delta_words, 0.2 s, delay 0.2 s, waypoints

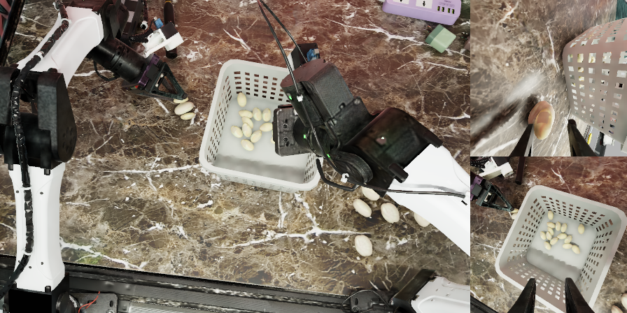R 77 668 290, -29 81 50, 95 22 20, 29. L -126 835 421, 74 62 -27, 52 -78 -35, 33. Camera 883, -1 94 33, 100 1 0

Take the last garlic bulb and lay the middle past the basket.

R up 1 tipaway 0 open 1 L right 1 down 13 away 1 tipaway 0 close 1
